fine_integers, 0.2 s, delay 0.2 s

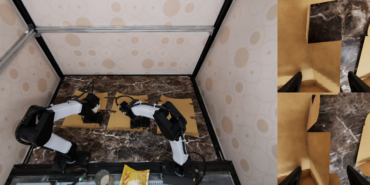R 232 -79 33, 13 -30 -95, 3 -95 30, 81. L 229 226 26, 11 -15 -98, 0 -99 15, 81. Camera -177 -82 887, 62 5 -78, 10 -100 1
23177,-7945,3305,28285,732,1748,8146,22893,22637,2599,29906,68,1596,8115

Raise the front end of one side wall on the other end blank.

24301,-6731,2788,30503,612,2117,8187,23455,23493,2908,30543,835,1821,8232
